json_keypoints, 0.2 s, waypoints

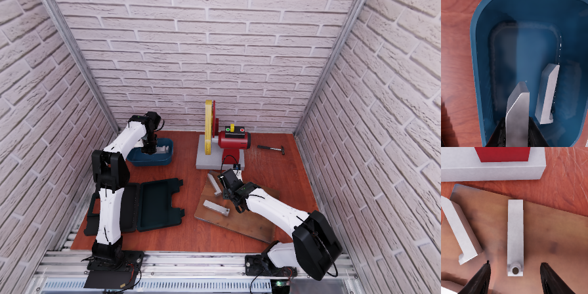R 281 -161 104, 57 -2 -82, -3 -100 0, 52. L 486 275 102, 16 20 -97, 98 10 18, 19. Camera -132 -80 887, 65 -1 -76, 2 -100 3
{"right": {"points": [212.6, -158.6, 202.8, 282.0, -125.1, 104.1, 280.0, -196.7, 104.4]}, "left": {"points": [466.9, 250.8, 218.0, 504.9, 277.3, 105.6, 466.6, 273.2, 98.5]}}

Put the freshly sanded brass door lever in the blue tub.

{"right": {"points": [214.8, -158.7, 195.3, 284.3, -125.0, 96.7, 282.5, -196.5, 96.9]}, "left": {"points": [470.7, 250.8, 206.0, 496.7, 276.2, 91.2, 477.0, 274.2, 88.0]}}
